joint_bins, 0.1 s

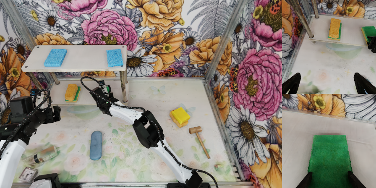R joints 48 150 130 -21 29 22, 508 136 83, 81 16 -57, 21 -98 1, 54. L joints 9 53 54 -40 0 0, 291 345 244, 76 11 -64, 14 -99 0, 93. Camera -139 -68 880, 64 -2 -77, -1 -100 1

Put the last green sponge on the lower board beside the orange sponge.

128 128 128 128 128 128 120 128 128 128 128 128 128 255
